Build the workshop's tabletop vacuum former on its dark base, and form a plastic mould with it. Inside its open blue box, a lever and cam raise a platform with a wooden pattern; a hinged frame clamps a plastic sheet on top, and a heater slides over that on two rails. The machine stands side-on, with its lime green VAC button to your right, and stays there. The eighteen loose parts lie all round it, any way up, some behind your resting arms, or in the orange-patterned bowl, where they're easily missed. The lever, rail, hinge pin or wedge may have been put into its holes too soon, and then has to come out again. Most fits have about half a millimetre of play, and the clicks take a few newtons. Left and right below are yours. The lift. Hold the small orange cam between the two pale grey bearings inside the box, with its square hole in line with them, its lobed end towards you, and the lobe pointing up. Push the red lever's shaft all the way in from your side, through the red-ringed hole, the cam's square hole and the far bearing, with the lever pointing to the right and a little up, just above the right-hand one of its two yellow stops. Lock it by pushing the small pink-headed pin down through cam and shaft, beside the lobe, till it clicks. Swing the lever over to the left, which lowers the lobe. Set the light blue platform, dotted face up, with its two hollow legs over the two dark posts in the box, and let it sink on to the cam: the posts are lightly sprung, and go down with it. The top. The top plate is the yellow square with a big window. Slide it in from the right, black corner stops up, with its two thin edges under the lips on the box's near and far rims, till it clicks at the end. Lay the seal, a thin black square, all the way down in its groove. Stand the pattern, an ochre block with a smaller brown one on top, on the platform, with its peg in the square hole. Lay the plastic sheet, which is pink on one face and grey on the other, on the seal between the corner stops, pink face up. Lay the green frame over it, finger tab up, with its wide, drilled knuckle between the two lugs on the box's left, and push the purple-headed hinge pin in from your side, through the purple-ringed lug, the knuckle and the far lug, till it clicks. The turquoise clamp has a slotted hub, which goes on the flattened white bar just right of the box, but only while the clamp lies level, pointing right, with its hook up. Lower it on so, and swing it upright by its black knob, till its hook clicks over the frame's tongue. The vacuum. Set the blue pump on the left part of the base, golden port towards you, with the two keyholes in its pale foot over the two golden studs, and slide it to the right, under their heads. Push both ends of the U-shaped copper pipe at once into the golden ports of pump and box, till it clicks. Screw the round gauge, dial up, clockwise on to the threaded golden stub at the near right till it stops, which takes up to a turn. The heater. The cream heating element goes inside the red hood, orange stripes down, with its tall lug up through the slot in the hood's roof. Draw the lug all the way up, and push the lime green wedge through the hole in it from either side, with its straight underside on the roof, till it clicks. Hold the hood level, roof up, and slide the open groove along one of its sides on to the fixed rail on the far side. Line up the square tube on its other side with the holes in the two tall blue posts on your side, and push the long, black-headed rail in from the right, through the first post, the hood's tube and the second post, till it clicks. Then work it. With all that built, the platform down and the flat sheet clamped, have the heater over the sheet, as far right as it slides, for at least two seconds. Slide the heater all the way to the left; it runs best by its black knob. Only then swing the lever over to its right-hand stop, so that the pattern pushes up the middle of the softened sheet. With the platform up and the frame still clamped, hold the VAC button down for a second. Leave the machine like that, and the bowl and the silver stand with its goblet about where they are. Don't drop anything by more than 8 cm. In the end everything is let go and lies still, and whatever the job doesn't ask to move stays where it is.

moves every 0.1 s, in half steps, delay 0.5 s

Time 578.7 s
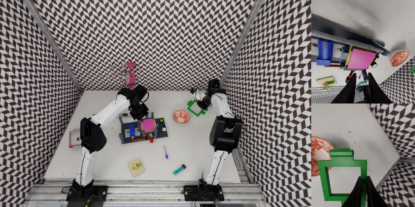C551 R573690403495587550566465567012 L484686373530595502581473552026

R390442526549450506490 L485414470468472457500
R390440517551450507490 L485414470466474457500
R390438511551450507490 L486414468464476456500
R391436503552450507490 L486410468465476454500
